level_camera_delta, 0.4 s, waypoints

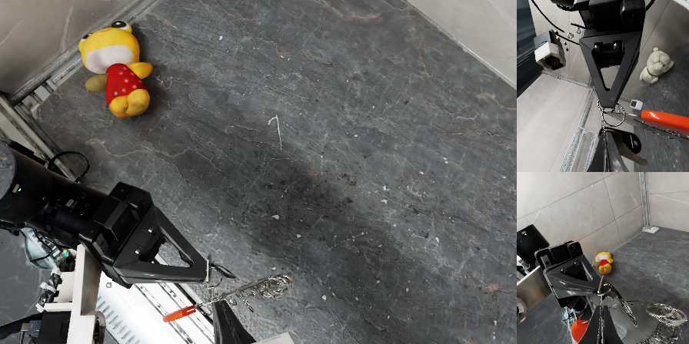R -31 394 -29, -34 21 92, 90 34 25, 1. L -62 404 15, 91 -10 -40, -3 95 -32, 2. Camera 750, 0 97 26, 100 0 0

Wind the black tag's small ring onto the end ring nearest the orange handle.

R500494500501499501499 L498504492505536491498
